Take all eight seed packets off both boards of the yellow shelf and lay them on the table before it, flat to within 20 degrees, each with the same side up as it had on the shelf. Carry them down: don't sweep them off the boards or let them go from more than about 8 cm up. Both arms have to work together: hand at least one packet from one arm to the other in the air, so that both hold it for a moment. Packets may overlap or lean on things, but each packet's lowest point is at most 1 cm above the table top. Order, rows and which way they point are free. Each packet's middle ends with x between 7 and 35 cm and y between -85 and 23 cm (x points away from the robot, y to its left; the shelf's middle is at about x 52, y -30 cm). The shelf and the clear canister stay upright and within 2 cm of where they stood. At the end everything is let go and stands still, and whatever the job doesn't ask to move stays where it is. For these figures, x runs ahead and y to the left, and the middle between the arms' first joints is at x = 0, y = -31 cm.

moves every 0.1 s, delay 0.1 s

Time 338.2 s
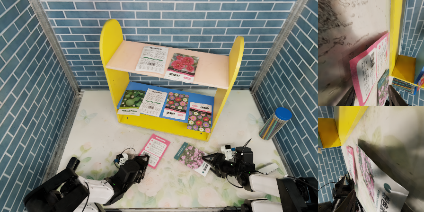C550 R559713342429552547543586471050 L488713343543553573528415545049

R516502476492496496500 L488503482492499505500
R516501473491497497500 L485503483492499506500
R508481482492499502500 L486483494502497501500
R500461491495500506500 L489461504511495495500
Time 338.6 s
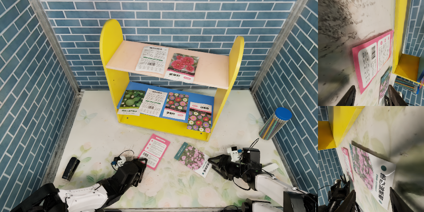C550 R567712339433557547547582467050 L486710338543556571529417548049

R487442508499503509500 L486445523521491489500
R479434518499506510500 L480440537527486486500
R474436521496512507500 L472448548526483489500
R475438524494518504500 L471451552525483490500
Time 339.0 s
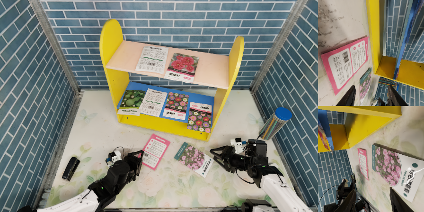C550 R561690345430550552541587472050 L481696346541535584513406532049

R477438528494525501500 L473449554526485491506
R480437530495531500500 L476445554528487491506
R481437532497536502500 L479443555529489492505
R483439532499539503500 L480438557531491492500
